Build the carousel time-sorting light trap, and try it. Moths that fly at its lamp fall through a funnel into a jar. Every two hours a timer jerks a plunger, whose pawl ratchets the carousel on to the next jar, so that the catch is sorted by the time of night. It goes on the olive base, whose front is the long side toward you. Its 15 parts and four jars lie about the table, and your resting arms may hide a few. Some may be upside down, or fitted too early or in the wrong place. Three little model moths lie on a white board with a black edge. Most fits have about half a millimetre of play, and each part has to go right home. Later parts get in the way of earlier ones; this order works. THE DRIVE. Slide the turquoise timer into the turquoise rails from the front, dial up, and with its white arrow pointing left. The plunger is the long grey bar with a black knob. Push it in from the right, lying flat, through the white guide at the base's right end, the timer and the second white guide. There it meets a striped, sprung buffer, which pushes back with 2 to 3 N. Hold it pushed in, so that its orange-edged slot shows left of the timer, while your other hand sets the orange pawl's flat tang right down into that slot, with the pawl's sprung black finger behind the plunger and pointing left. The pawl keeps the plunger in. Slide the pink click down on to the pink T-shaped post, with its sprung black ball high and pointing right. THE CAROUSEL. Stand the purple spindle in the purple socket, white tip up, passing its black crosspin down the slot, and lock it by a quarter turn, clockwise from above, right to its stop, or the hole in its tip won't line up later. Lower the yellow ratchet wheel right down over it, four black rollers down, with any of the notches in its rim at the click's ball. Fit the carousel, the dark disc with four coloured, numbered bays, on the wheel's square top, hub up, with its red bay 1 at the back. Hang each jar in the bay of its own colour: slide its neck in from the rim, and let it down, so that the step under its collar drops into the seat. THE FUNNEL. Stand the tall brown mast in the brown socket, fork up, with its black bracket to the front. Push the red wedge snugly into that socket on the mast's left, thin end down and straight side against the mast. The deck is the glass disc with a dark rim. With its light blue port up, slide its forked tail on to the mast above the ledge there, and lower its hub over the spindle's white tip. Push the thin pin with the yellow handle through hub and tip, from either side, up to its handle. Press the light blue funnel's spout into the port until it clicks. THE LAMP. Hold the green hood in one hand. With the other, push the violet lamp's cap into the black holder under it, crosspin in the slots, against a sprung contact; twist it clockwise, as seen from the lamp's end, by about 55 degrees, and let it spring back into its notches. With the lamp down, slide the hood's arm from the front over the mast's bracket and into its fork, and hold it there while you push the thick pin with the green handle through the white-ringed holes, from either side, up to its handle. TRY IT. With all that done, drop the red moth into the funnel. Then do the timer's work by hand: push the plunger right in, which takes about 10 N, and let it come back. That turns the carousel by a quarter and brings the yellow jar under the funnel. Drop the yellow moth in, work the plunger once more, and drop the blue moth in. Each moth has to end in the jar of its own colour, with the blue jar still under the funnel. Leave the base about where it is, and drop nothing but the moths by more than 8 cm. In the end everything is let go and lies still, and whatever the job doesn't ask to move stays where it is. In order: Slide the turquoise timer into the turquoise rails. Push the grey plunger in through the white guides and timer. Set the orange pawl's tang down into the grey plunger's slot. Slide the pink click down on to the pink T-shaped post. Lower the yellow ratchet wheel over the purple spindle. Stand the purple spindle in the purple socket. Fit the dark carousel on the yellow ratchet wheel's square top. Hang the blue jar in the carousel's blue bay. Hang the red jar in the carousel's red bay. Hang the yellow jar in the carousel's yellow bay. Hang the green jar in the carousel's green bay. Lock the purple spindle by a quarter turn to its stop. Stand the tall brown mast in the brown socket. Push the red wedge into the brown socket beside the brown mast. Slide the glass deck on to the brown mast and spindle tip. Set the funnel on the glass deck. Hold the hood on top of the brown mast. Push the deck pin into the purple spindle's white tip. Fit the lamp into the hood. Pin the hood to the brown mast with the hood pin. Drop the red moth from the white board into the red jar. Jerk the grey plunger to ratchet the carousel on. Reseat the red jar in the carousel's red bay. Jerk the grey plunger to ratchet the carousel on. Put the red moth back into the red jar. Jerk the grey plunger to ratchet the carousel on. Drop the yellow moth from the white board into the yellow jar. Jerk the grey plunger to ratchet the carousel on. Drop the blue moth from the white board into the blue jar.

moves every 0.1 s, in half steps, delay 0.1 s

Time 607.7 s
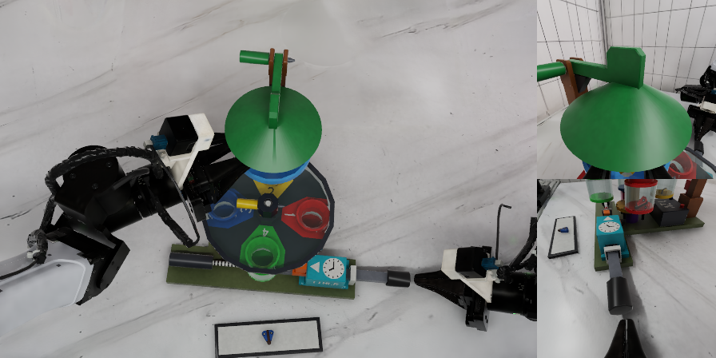C566 R559709303412541524527500596000 L501661332591498542542500409025

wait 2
R492498499 L474502488
R484498498 L448502475
R478496499 L437502452495496505516
R474492502502502502500 L436496436491492509516
R475490510 L461498421484486516509
R471490510 L472518417473478522500
